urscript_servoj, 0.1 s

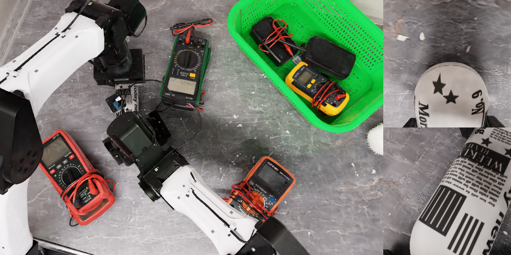R joints 58 134 92 -3 8 8, 330 191 14, 47 52 -71, 74 -68 0, 79. L joints -9 130 104 -65 0 -27, 431 234 32, 0 1 -100, 31 -95 -1, 51. Camera 153 3 750, 28 7 -96, 25 -97 0
servoj([1.0179, 2.3445, 1.5983, -0.0578, 0.1337, 0.1334]) # right
rq_move(28) # right
servoj([-0.1617, 2.2612, 1.8187, -1.1374, -0.0022, -0.4778]) # left
rq_move(107) # left

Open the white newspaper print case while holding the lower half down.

servoj([1.0082, 2.3694, 1.6111, -0.0405, 0.1189, 0.1166]) # right
rq_move(29) # right
rq_move(225) # left
